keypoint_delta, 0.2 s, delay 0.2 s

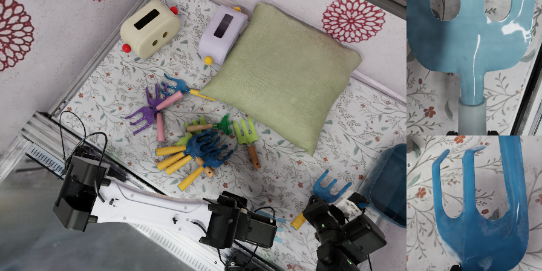R 343 692 -62, 20 82 53, 68 27 -68, 16. L 83 660 -88, 20 98 -6, -34 2 -94, 22. Camera 756, 0 98 20, 100 0 0

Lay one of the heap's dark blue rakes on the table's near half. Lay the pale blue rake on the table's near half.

R500539503507496502486489525 L500567500502501516489502474
